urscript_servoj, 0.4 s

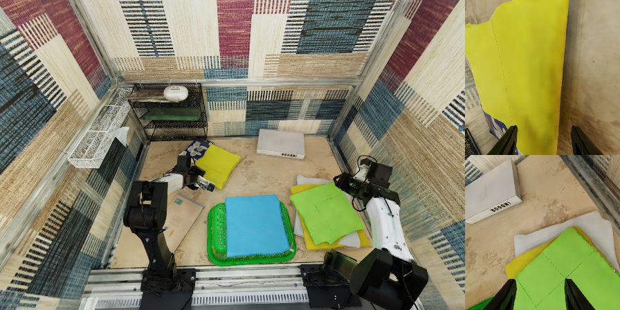R joints -27 64 52 -36 -19 11, 303 -401 186, 69 0 -72, -38 -86 -35, 50. L joints -6 107 60 -7 17 113, 439 207 42, 52 -34 -78, -65 44 -62, 54. Camera -112 60 890, 63 -1 -77, -3 -100 -1
servoj([-0.4796, 1.1244, 0.9016, -0.6255, -0.3342, 0.1846]) # right
rq_move(116) # right
servoj([-0.1055, 1.8626, 1.0468, -0.1184, 0.2888, 1.9670]) # left
rq_move(103) # left

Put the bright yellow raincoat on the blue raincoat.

servoj([-0.4796, 1.1243, 0.9016, -0.6273, -0.3342, 0.1847]) # right
rq_move(113) # right
servoj([-0.1106, 1.9210, 1.0115, -0.0209, 0.2863, 1.9458]) # left
rq_move(128) # left
